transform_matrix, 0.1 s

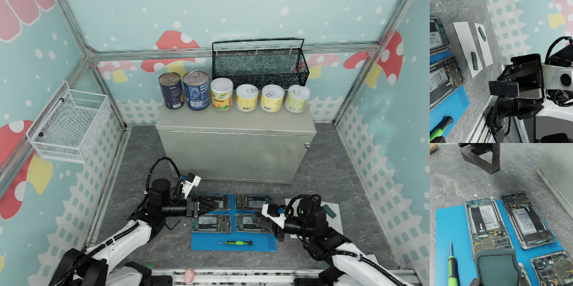R 192 -87 138, 29 89 -35, 95 -29 6, 26. L 217 68 176, 10 -98 -19, -30 -21 93, 77. Camera -91 35 908, 62 3 -78, 2 -100 -3
right matrix: 0.046 0.955 0.294 0.192 0.350 -0.291 0.890 -0.087 0.936 0.062 -0.348 0.138; gripper: 0.026
left matrix: 0.949 -0.298 0.103 0.217 0.040 -0.210 -0.977 0.068 0.313 0.931 -0.187 0.176; gripper: 0.077

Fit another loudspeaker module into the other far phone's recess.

right matrix: -0.142 0.940 0.309 0.204 0.193 -0.280 0.940 -0.060 0.971 0.193 -0.142 0.183; gripper: 0.022
left matrix: 0.949 -0.311 0.045 0.213 0.027 -0.063 -0.998 0.056 0.313 0.948 -0.052 0.196; gripper: 0.078
